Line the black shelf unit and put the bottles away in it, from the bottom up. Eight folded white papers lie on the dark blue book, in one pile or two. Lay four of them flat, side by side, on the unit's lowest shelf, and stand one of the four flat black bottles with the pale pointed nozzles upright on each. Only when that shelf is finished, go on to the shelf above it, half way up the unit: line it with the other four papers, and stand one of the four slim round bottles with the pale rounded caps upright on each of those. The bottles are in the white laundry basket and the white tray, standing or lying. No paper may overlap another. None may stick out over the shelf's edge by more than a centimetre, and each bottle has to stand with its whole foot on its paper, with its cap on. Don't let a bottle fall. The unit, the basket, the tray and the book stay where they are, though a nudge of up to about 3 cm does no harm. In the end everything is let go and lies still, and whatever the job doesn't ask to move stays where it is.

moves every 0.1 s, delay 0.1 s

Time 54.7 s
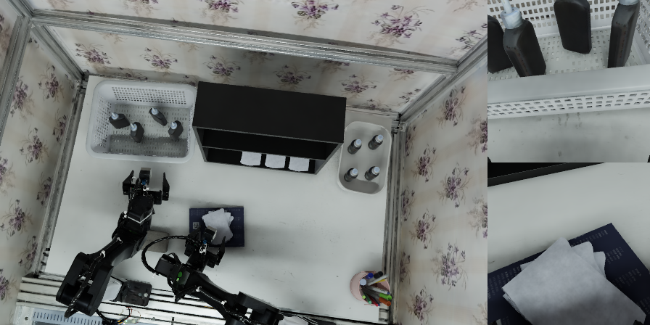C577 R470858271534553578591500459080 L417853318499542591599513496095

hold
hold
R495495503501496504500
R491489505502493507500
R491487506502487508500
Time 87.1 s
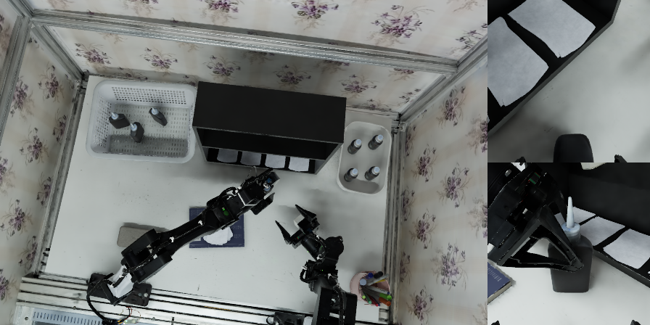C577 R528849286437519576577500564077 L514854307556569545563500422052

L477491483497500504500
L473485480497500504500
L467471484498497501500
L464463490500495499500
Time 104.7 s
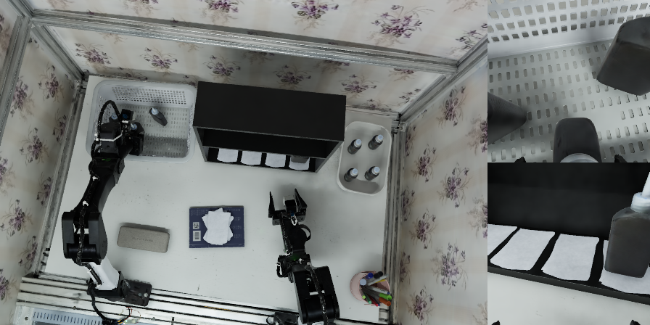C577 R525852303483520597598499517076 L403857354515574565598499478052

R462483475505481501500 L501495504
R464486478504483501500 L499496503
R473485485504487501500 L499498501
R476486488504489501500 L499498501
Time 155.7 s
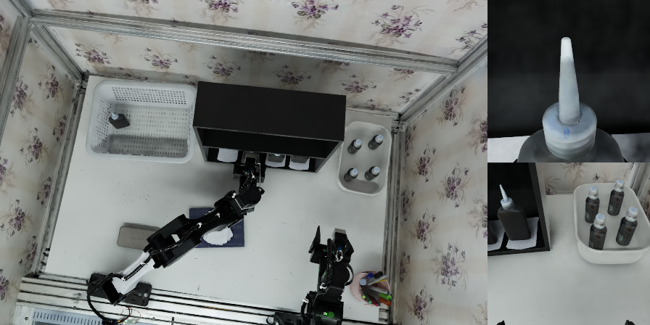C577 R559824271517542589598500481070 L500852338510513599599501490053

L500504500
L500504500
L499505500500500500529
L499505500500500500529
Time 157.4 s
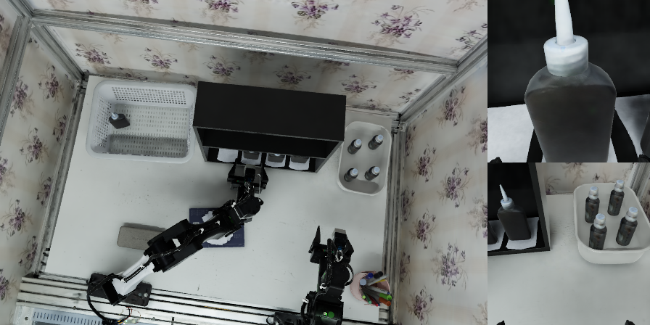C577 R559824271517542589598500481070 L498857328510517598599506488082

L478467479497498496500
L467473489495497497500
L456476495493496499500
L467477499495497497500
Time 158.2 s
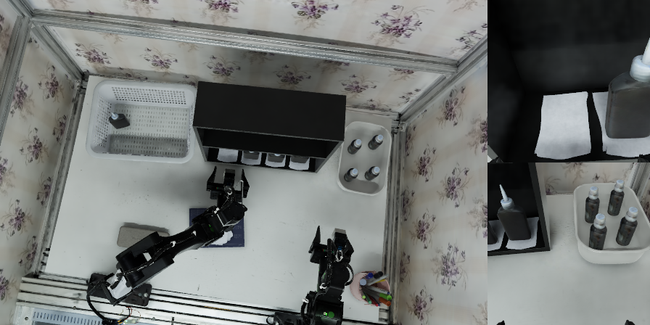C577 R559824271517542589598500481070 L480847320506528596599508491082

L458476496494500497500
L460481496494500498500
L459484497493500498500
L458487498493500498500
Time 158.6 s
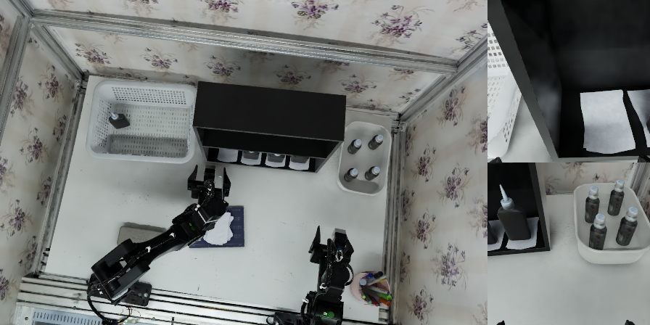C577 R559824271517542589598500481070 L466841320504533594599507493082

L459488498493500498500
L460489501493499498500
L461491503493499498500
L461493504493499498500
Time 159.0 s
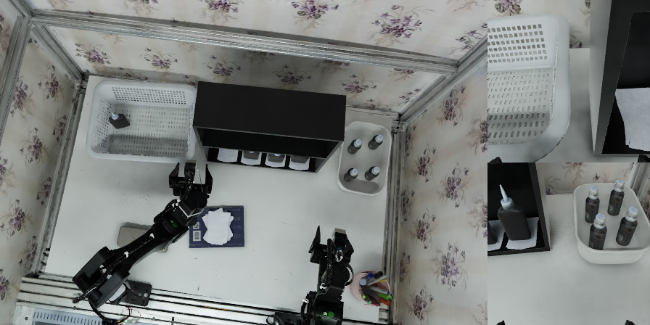C577 R559824271517542589598500481070 L452839322501540592600507496082

L463492508493499498500
L466489512494499497500
L468486516495499497500
L471487520496499497500
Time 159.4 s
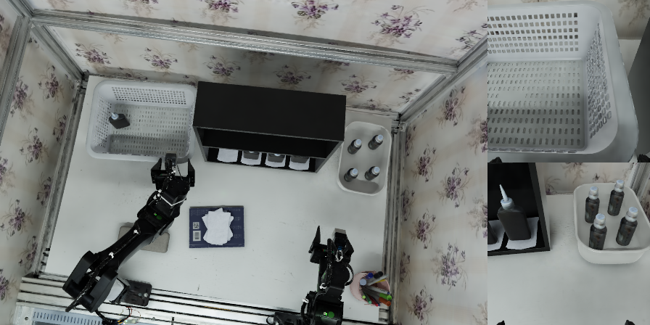C577 R559824271517542589598500481070 L438839326496548588600506501082

L474488522496499497500
L474492523496499498500
L473497525494499499500
L473502524493499499500
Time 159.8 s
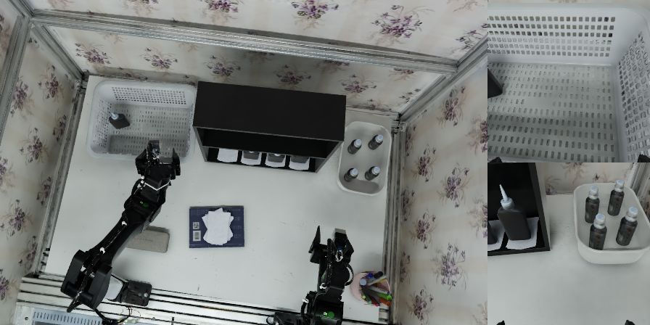C577 R559824271517542589598500481070 L426838334493553585600504506082

L473502524494498499500
L472501524495498498500
L472500524495498498500
L471501523496497498500
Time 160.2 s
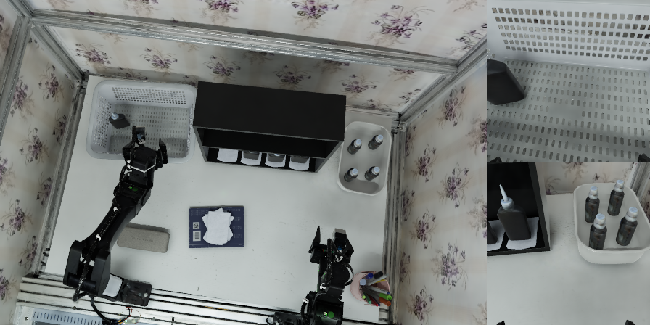C577 R559824271517542589598500481070 L415841342488559580599504511082

L470502522496496498500
L471504521497496498500
L472506518498495497500
L476505514499495497500
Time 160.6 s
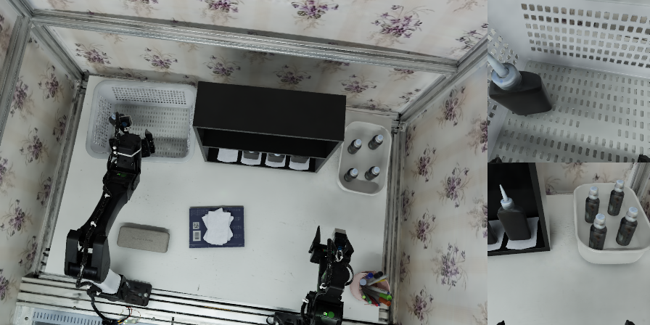C577 R559824271517542589598500481070 L403844349484563576598503518082

L481503511500496497500
L486500510501497497500
L489497509502497497500
L491496509502497498500
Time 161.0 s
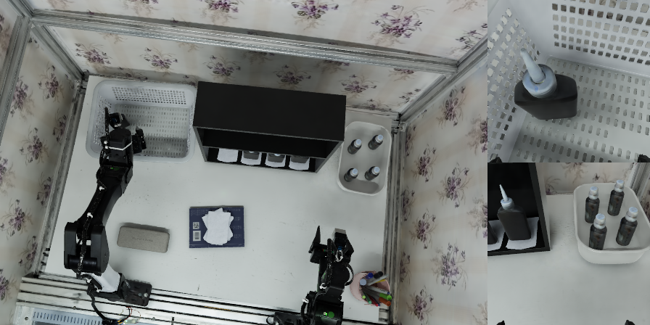C577 R559824271517542589598500481070 L395849352480566572597503524082

L495493508502498498500
L496493507503498498500
L496494505503498497500
L494496504502498497500
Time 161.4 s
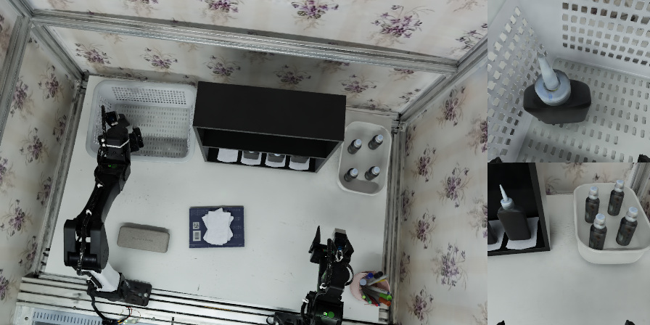C577 R559824271517542589598500481070 L393850353479567572597503525082

L494497504502497497500
L495497504502497497500
L497496504503498498500
L498496504502498498500
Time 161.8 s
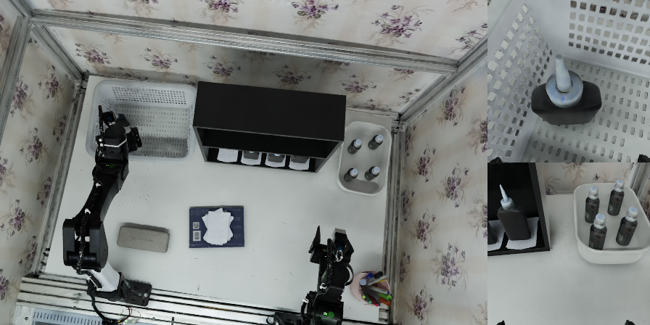C577 R559824271517542589598500481070 L391850353479567571596502526082

L499496504502498498500
L499496503502498498500
L499496503502499498500
L499496502502499498500
L500496502
L500497502
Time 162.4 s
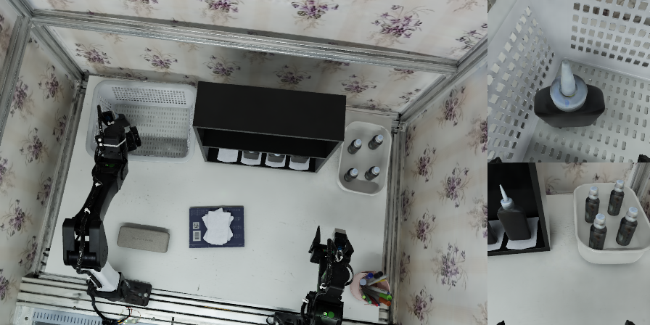C577 R559824271517542589598500481070 L390850353479567571596501527082

L501497502
L501497501
L501497501
L500498501
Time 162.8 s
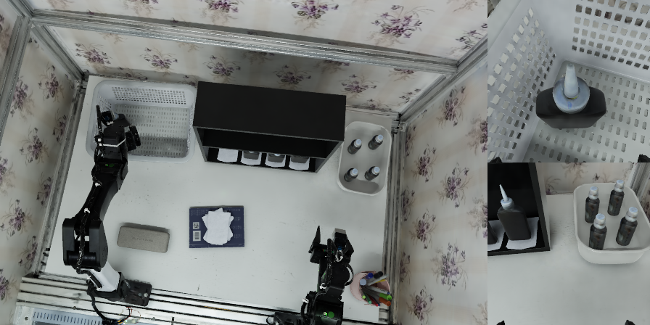C577 R559824271517542589598500481070 L390850354479566572596500528082

L500498501
L501498501
L501498501
L501498501
L500498501
L500498501
L500498501
L500498501
L498500515502496501500
L495502530503493502500
L496504527503494502500
L494516517505494502500
L493523508507495502500
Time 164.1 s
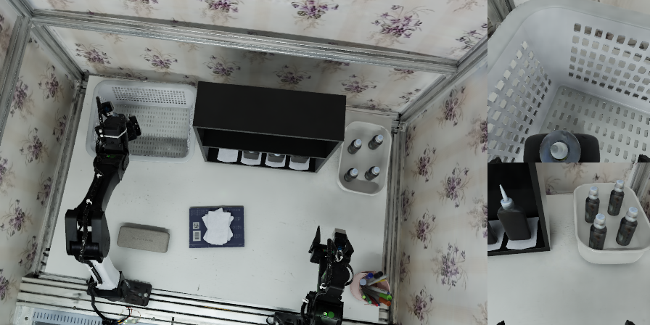C577 R559824271517542589598500481070 L390849362477563574595499531082

L493525507507496503500
L492528503504496503500
L493520501502497503500
L494513499501498503500
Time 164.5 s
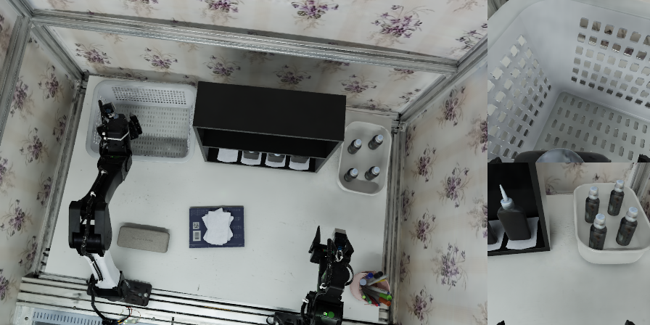C577 R559824271517542589598500481071 L388855365474559577594498534082

L496508498
L497508497498499502500
L497511495497499502495
L497511495496499502495
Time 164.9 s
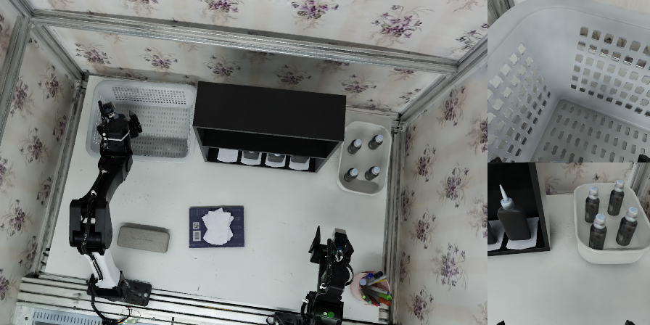C577 R559824271517542589598500481071 L388855366473556579594497534081

L497511495496499502491
L497511495496499502491
L497511495496499502491
L497511495496499502491
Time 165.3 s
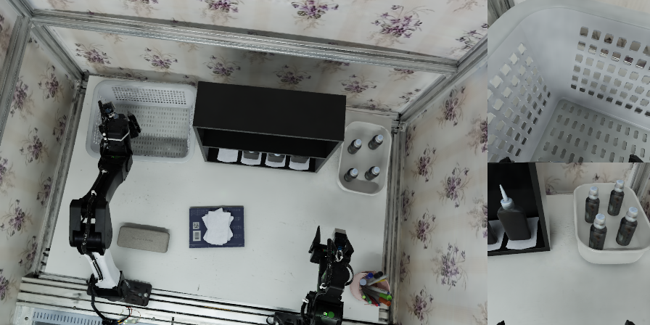C577 R559824271517542589598500481071 L388855366473556579594497534069

L497510495497499502491
L498508496497500502491
L499505497498500501491
L500505497498500500491
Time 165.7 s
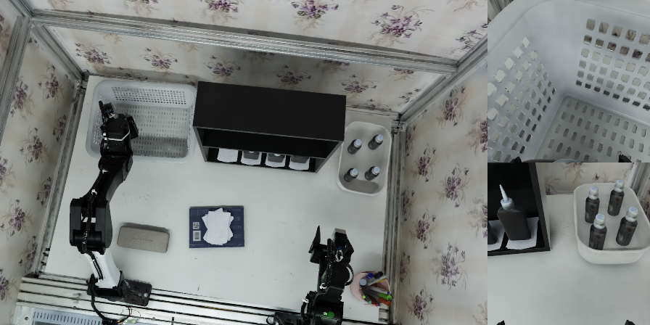C577 R559824271517542589598500481071 L387856366471557577593499535056

L502505497499501500491
L502505498499501500491
L502505498499501499495
L502504498499501499495
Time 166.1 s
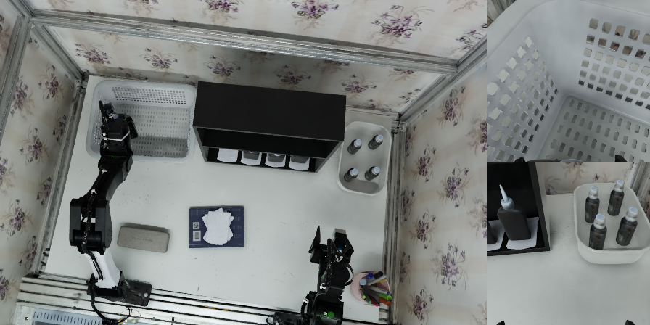C577 R559824271517542589598500481071 L387856366471557577593500536053

L502483497499501499495
L502462496499501500506
L511444488498503500500
L520426482499506500500
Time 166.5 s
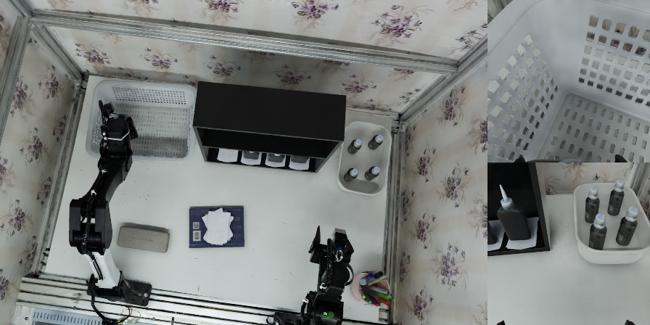C577 R559824271517542589598500481071 L387856364471560575594501535053

L518428490504506500500
L522427490507506499500
L522434486507505499500
L521441480505504499500
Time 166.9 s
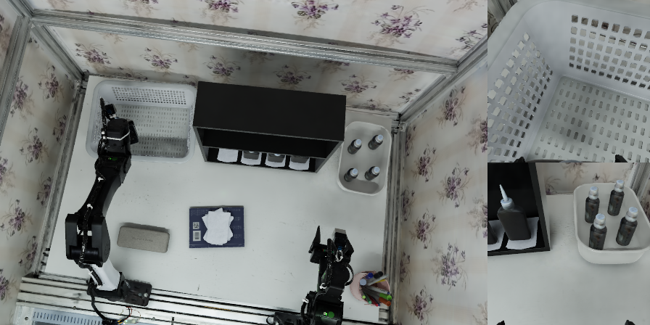C577 R559824271517542589598500481071 L392847357475565571595504530053

L526437472506504500500
L528435465506504500500
L528440462505504499500
L524445464506502499500
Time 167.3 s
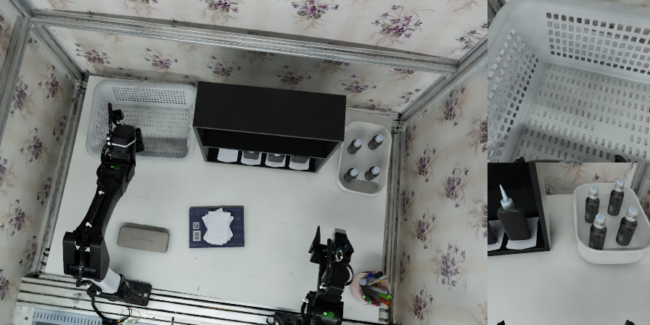C577 R559824271517542589598500481071 L401836348480567571597505522053

L519452467506501498500
L517460466505500498500
L518463465505500498500
L518464465505499498500
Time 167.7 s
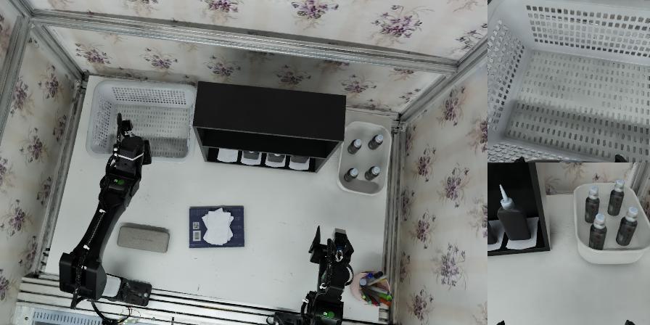C577 R559824271517542589598500481071 L410829337485569570599505516053

L520467465506499497500
L519471464506499497500
L517475465506499497500
L519480469507499496500
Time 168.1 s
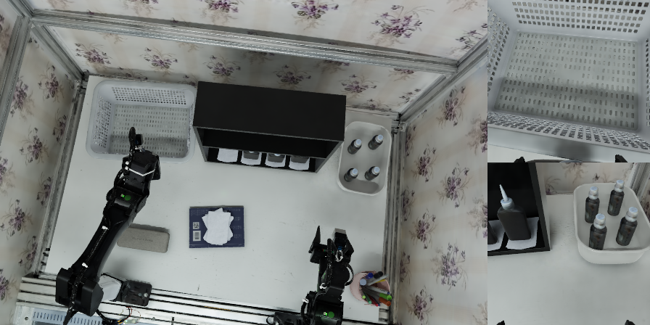C577 R559824271517542589598500481071 L417827327488571569599506512053

L522484473509498495500
L521486478510498494500
L523491485511498494500
L524494493513497493500
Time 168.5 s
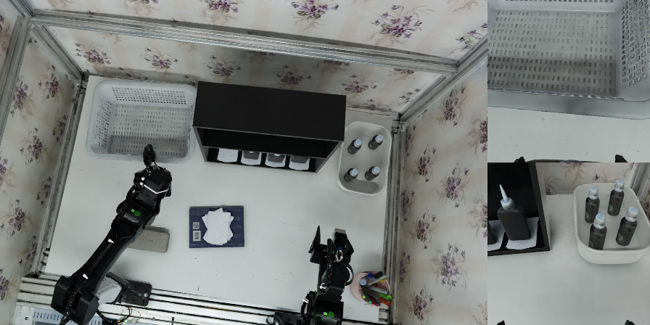C577 R559824271517542589598500481071 L427832314492573568600506505053

L526495499515497492500
L526498503515496492500
L528502507515496492500
L527505510515496492500
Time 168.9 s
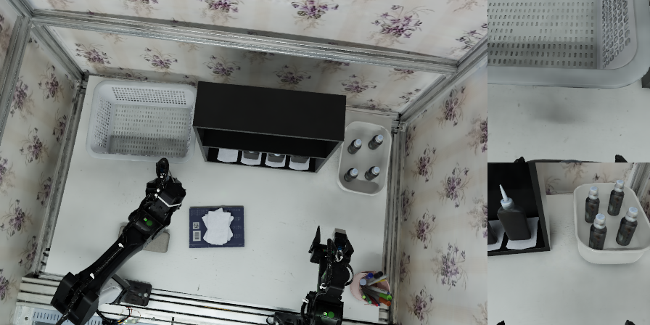C577 R559824271517542589598500481071 L435839309495572570600505503053

L525509513514496493500
L523507517514496493500
L522502520514496493500
L519496519513496493500
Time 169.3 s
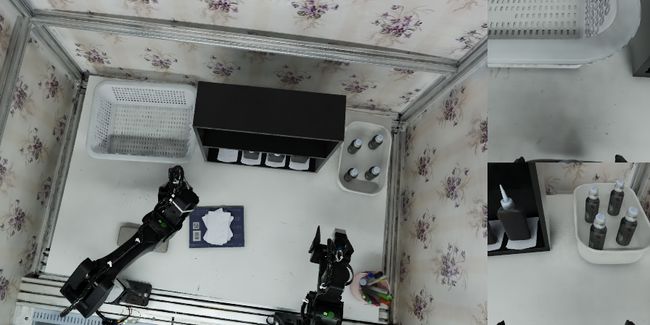C577 R559824271517542589598500481071 L442851309495570571600506501053

L515490521513496493500
L512487522513495493500
L509487522513495494500
L508486520512496495500
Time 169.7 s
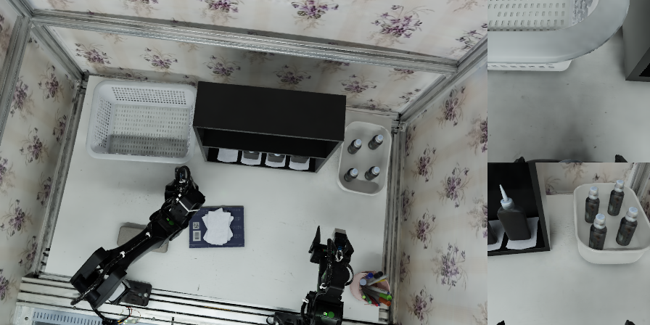C577 R559824271517542589598500481071 L445857312496568574600505502053

L507485518511496495500
L506487516509497496500
L505488516509497496500
L505489516509498496500
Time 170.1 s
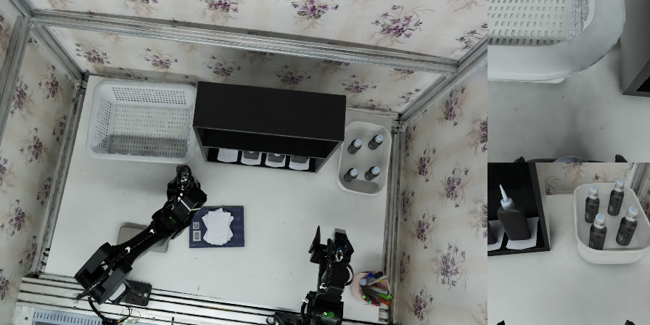C577 R559824271517542589598500481071 L446857315496564577600503503053

L504490516508498497500
L502490513507498497500
L501490510506498497500
L500490508505498498500
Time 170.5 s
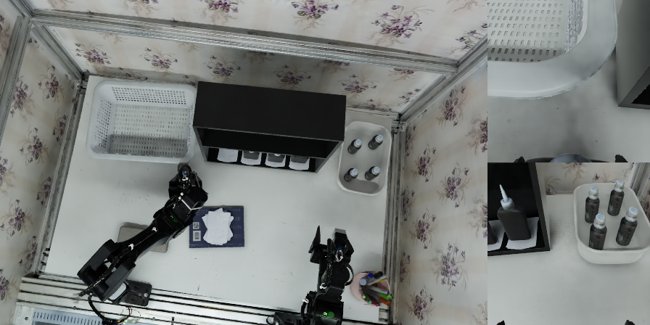C577 R559824271517542589598500481071 L448857317496561579600502504053

L499490507504498498500
L499490507504498498500
L499490507504498498500
L500490507504498498500
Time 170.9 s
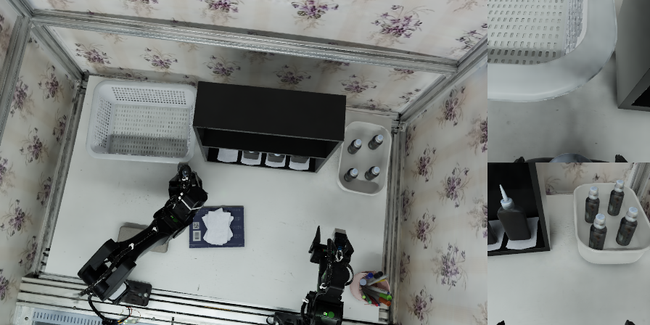C577 R559824271517542589598500481071 L448857318496560580600501504053

L500491506504498498500
L501491505503498498500
L501491504503499499500
L501493503
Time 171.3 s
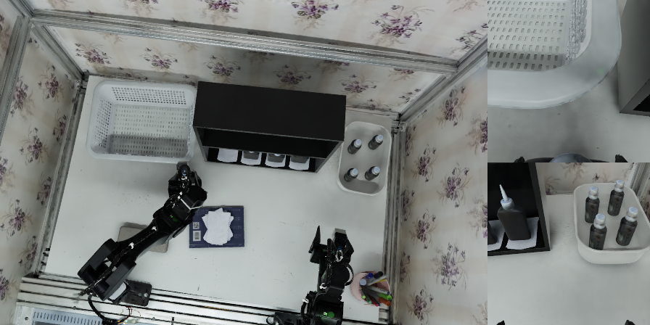C577 R559824271517542589598500481071 L447857319496559580600501505053

L502493503
L502494502
L502494502
L502495502
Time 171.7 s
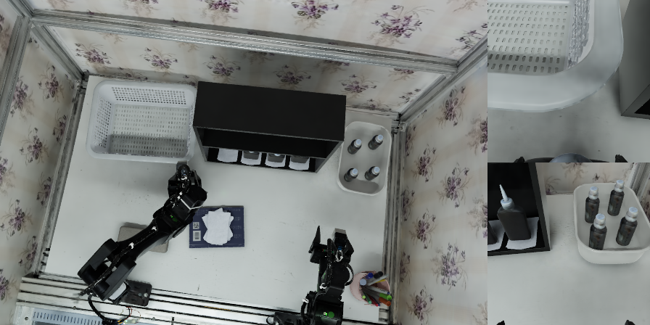C577 R559824271517542589598500481071 L447856319495558581600501505053

L502495502
L502496501
L501497500
hold
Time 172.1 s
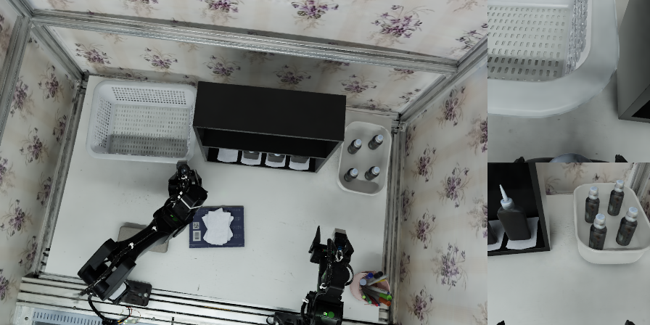C577 R559824271517542589598500481071 L447855319495558581600500505053

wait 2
L501500501501500499500
L501501502502500499500
L501503502
L500506501
L498508499
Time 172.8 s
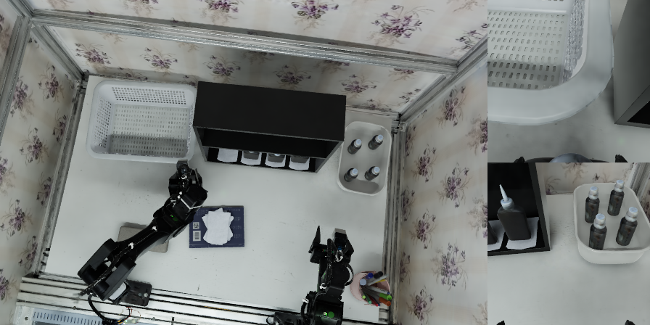C577 R559824271517542589598500481071 L448854320496556583600499505053

L497510498
L497511497
L496512496
L496512496498500502500
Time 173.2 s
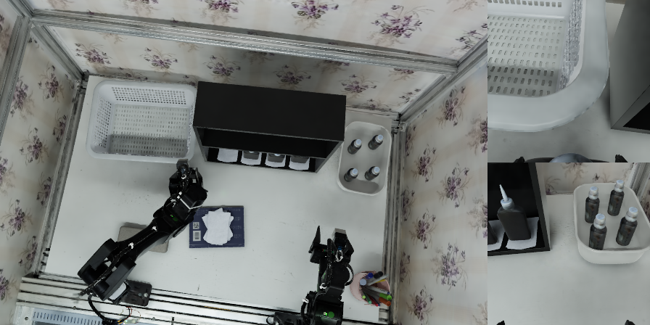C577 R559824271517542589598500481071 L449853321497555584600497505053

L496512496498500502500
L496512496498500502534
L497510497498500502534
L498509498498500502520
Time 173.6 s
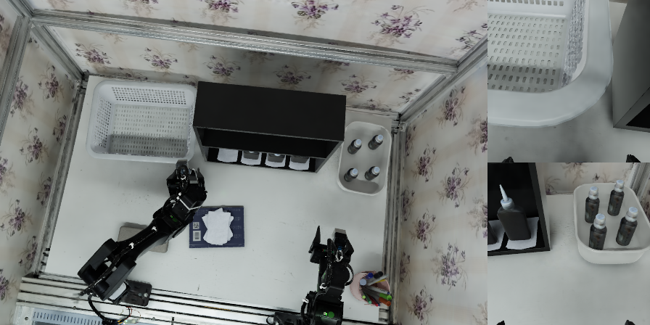C577 R559824271517542589598500481071 L448854321497554584600497506076

L498511496497500503500
L498510496497500503500
L498507497497501502500
L502500499502501500500
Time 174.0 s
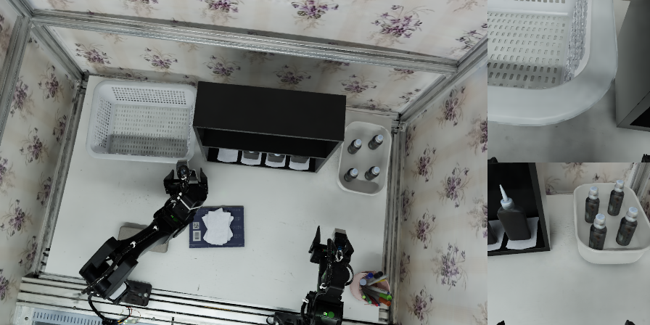C577 R559824271517542589598500481071 L448855321496555584600498506087

L505495501507502498500
L507493502511502497500
L510490503515503496500
L509490503516503496500
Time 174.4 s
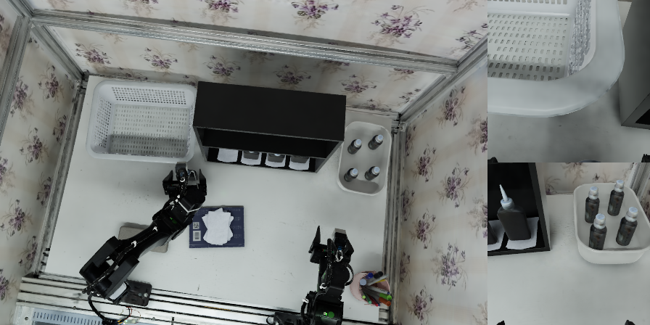C577 R559824271517542589598500481071 L447856320496551586600499505087

L509489503517503496500
L507487504517502496500
L507486504518502496500
L506488503515502497500
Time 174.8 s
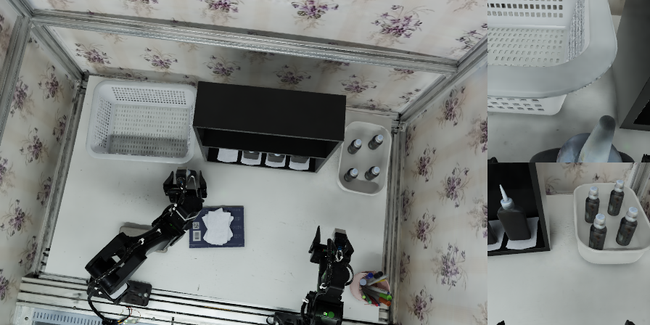C577 R559824271517542589598500481071 L447858320498541591600499503087

L505490502513502498500
L505491502511502498500
L505491502508502498500
L505494501508502498500
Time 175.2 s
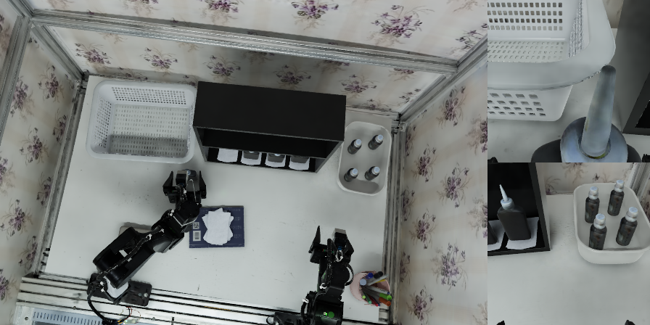C577 R559824271517542589598500481071 L447859320499532595600500501087

L505495501508502499500
L504498500507502499500
L505496500507502499500
L506492501508502497500
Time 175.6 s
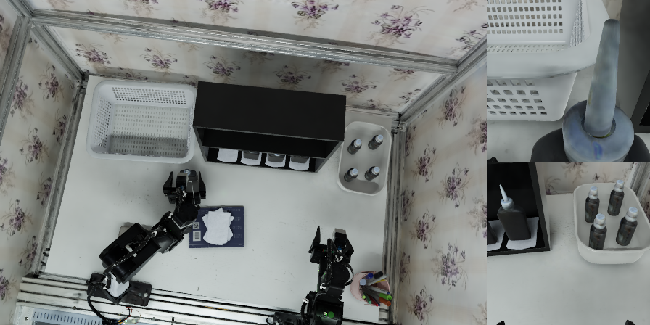C577 R559824271517542589598500481071 L446860320499528596600502501087

L506491501507502497500
L506492500505502497500
L506491500504502497500
L506492500503502498500
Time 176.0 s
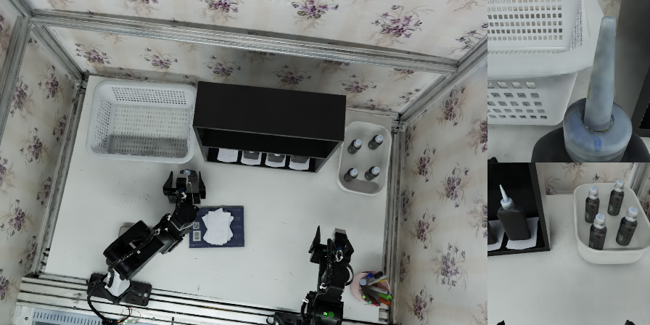C577 R559824271517542589598500481071 L446860320499523597600501500087

L505494500502502498500
L504496500
L503498500
L503499500
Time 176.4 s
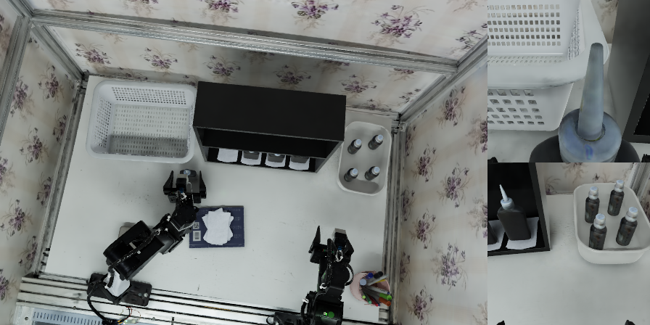C577 R559824271517542589598500481071 L447858320500521598600500500087

L503500499
L502500500
hold
hold
hold
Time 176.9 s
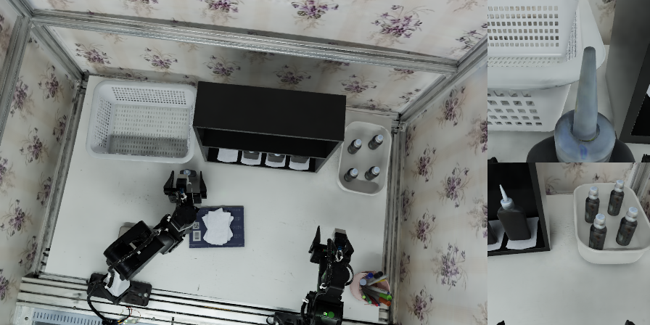C577 R559824271517542589598500481071 L447858320501521598600500499087

hold
hold
L500500500500500500495
L500500500500500500495
L500500500500500500491
